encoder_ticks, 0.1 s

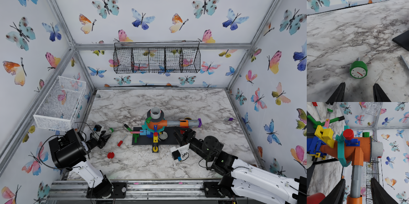R joints 52 50 24 19 5 -87, 219 -53 238, 69 72 -13, 12 6 99, 46. L joints 37 103 28 19 60 50, 313 365 28, 75 -52 -42, -56 -83 2, 45. Camera -114 60 881, 63 0 -77, -1 -100 0
2638,2617,2320,2264,2108,1057,46,2474,3215,2364,2269,2731,2621,45

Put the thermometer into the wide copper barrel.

2638,2617,2320,2264,2108,1057,46,2475,3210,2366,2275,2742,2617,45
